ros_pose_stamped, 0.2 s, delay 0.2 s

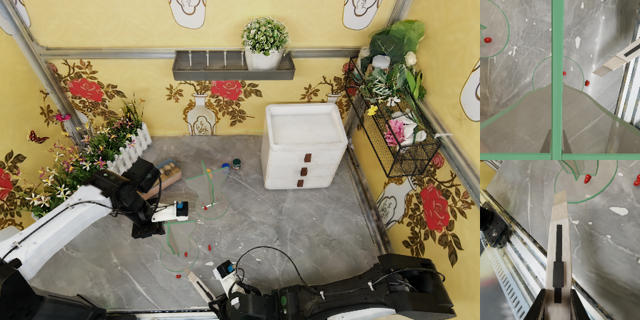R 51 -16 76, 29 70 -65, 58 -67 -47, 25. L 219 138 167, 0 -28 -96, -99 -11 3, 5. Camera -138 -71 894, 64 -2 -76, -2 -100 1
right_pose: {position: {x: 0.0509, y: -0.0159, z: 0.0764}, orientation: {x: -0.877, y: -0.235, z: -0.253, w: 0.334}}
right_gripper: {position: 0.0247}
left_pose: {position: {x: 0.2191, y: 0.1381, z: 0.1668}, orientation: {x: 0.739, y: -0.659, z: 0.094, w: 0.104}}
left_gripper: {position: 0.0046}

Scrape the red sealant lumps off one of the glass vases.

right_pose: {position: {x: 0.0512, y: -0.0158, z: 0.0765}, orientation: {x: -0.877, y: -0.234, z: -0.254, w: 0.334}}
right_gripper: {position: 0.0000}
left_pose: {position: {x: 0.2230, y: 0.1336, z: 0.1725}, orientation: {x: 0.737, y: -0.658, z: 0.115, w: 0.107}}
left_gripper: {position: 0.0000}
